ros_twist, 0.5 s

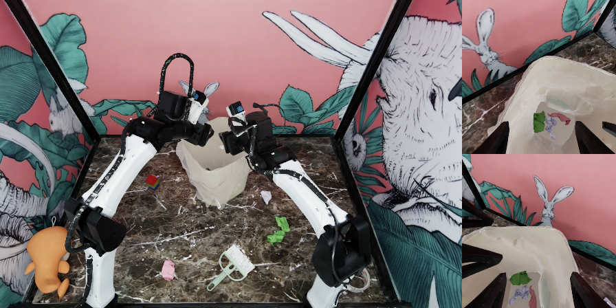R 476 -63 315, 79 47 -40, 52 -86 1, 68. L 492 33 310, 64 -43 -64, -55 -84 1, 69. Camera -104 -57 912, 63 -1 -78, -1 -100 0

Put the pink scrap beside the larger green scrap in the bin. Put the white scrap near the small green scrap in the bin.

right_twist: {linear: {x: -0.083, y: -0.065, z: 0.006}, angular: {x: 0.04, y: 0.08, z: -0.03}}
right_gripper: {position: 0.068}
left_twist: {linear: {x: -0.124, y: 0.053, z: 0.009}, angular: {x: -0.08, y: 0.08, z: 0.12}}
left_gripper: {position: 0.069}
